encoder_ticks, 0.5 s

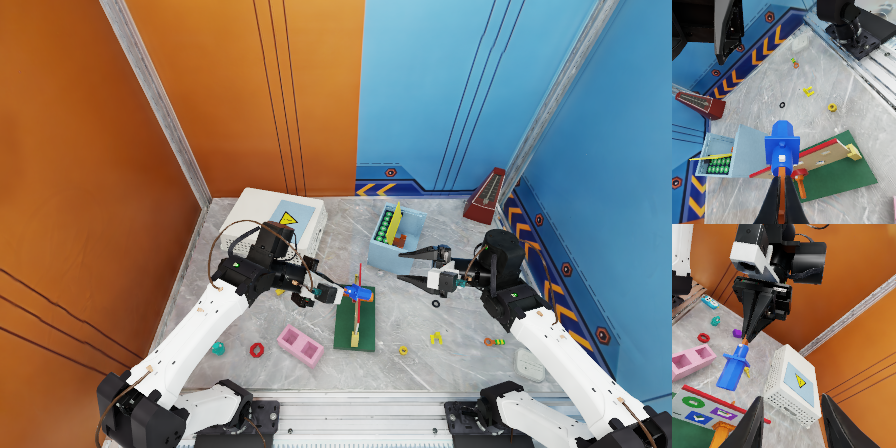R joints 15 60 49 -1 -64 -55, 229 -82 334, 17 98 -9, 71 -6 70, 45. L joints -27 70 67 -47 48 82, 209 61 277, 6 -86 -51, -78 28 -56, 5. Camera -127 61 900, 64 0 -77, 0 -100 0
2224,2735,2602,2040,1319,1424,45,1740,2848,2814,1509,2592,2980,5

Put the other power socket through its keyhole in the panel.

2224,2735,2602,2040,1319,1424,46,1756,2836,2755,1811,2713,2816,0
